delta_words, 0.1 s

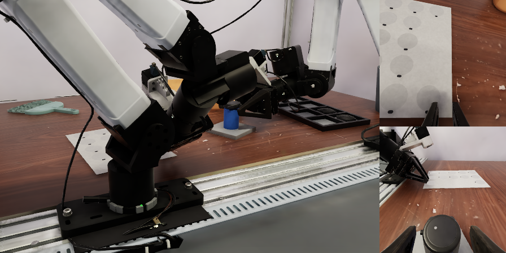R 98 209 765, -86 17 -49, -49 1 87, 66. L -41 233 614, -30 66 69, 82 -18 54, 17. Camera 266, 0 32 95, 100 0 0

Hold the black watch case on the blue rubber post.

R down 1 tipaway 0 close 7 L right 2 near 4 cw 1 close 1
